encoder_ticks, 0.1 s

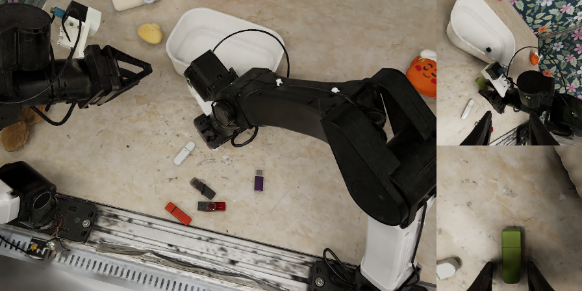R joints 54 113 70 -29 3 6, 250 28 14, 20 22 -96, 74 -67 0, 37. L joints -22 38 35 -27 22 -55, 219 152 221, 60 -63 -49, 2 -60 80, 41. Camera -90 -55 733, 39 9 -92, 24 -97 0
2667,3329,2847,1721,2077,2122,37,1795,2480,2448,1736,2293,1425,41

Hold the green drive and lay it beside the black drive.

2665,3338,2843,1713,2077,2120,22,1795,2480,2448,1736,2293,1425,42
